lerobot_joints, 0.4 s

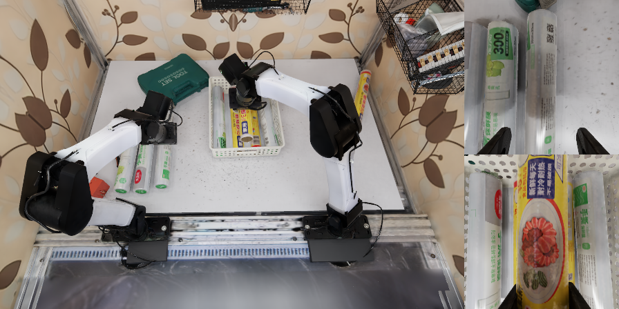R joints 39 120 100 -49 17 34, 409 -32 114, 45 0 -89, 3 -100 2, 40. L joints -22 74 45 -38 -12 -19, 286 238 103, 45 5 -89, 3 -100 -5, 64. Camera -194 17 839, 48 -1 -88, -1 -100 0
{"right_j1.pos": 39.1, "right_j2.pos": 119.6, "right_j3.pos": 99.7, "right_j4.pos": -48.7, "right_j5.pos": 17.2, "right_j6.pos": 34.0, "right_grip.pos": 43, "left_j1.pos": -22.3, "left_j2.pos": 73.9, "left_j3.pos": 45.1, "left_j4.pos": -37.6, "left_j5.pos": -12.0, "left_j6.pos": -18.7, "left_grip.pos": 69}

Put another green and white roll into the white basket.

{"right_j1.pos": 39.1, "right_j2.pos": 123.2, "right_j3.pos": 90.1, "right_j4.pos": -35.4, "right_j5.pos": 17.2, "right_j6.pos": 34.0, "right_grip.pos": 30, "left_j1.pos": -24.8, "left_j2.pos": 82.5, "left_j3.pos": 36.1, "left_j4.pos": -22.3, "left_j5.pos": -18.0, "left_j6.pos": -19.0, "left_grip.pos": 70}
